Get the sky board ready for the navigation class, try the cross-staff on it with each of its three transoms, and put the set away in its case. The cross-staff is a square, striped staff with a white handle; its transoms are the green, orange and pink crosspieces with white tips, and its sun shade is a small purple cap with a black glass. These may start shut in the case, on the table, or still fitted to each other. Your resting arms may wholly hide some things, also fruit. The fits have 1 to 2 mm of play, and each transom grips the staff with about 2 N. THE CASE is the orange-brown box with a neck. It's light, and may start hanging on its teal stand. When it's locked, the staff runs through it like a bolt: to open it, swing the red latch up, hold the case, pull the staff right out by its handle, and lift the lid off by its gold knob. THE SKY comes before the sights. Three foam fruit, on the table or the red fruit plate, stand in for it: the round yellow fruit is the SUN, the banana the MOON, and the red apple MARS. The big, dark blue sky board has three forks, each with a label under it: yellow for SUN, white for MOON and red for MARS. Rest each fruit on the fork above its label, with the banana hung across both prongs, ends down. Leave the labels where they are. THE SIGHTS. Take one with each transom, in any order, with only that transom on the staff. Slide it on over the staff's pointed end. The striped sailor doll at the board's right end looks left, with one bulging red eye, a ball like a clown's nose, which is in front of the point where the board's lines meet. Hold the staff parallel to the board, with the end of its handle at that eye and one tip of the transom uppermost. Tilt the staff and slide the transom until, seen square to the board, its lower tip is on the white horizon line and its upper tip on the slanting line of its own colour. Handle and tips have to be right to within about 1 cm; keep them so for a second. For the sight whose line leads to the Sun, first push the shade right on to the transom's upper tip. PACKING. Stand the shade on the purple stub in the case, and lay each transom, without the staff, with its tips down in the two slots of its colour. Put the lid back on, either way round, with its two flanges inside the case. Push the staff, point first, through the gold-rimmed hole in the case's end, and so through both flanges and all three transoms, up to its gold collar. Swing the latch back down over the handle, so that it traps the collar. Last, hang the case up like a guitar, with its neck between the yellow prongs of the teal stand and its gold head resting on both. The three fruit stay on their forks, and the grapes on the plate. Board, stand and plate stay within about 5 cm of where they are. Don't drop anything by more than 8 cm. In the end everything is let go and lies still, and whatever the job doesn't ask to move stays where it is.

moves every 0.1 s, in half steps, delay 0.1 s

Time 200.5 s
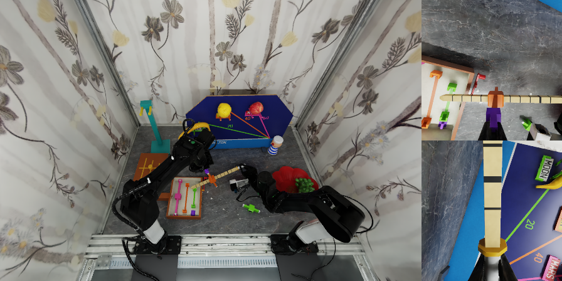C551 R544693368457525587468406511014 L497680358519596521592475529006

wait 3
L505502498501500503495
L509504495
L506508496
L507510494
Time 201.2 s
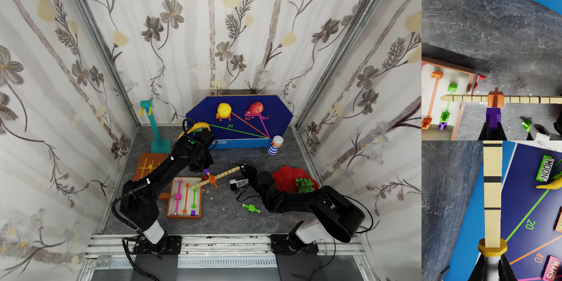C551 R544693368457525587468406511014 L497680358518596522592476529006

L507510494
L507506494
L505504493
L501502492
